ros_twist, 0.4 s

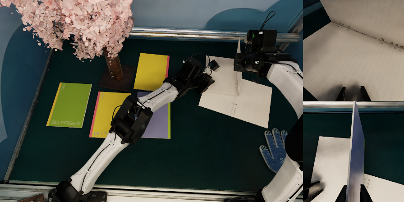R 538 -293 134, 63 -7 -77, -5 -100 5, 19. L 525 -198 16, 40 -81 -44, -90 -44 0, 20. Camera 5 54 781, 46 2 -89, 5 -100 1

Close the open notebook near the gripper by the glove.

right_twist: {linear: {x: -0.005, y: 0.023, z: -0.009}, angular: {x: -0.22, y: 0.02, z: 0.06}}
right_gripper: {position: 0.012}
left_twist: {linear: {x: 0.000, y: 0.000, z: 0.000}, angular: {x: 0.00, y: 0.00, z: 0.00}}
left_gripper: {position: 0.020}
